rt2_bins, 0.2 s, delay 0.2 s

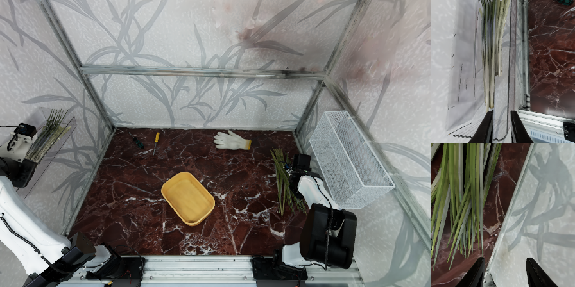R 289 -468 110, 21 -57 -79, 32 -72 61, 44. L 182 485 424, 51 43 -75, 0 -86 -50, 21. Camera -109 -39 895, 64 -2 -77, 0 -100 3

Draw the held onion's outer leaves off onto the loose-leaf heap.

0 130 131 137 128 128 127 133 129 115 126 122 121 126 198
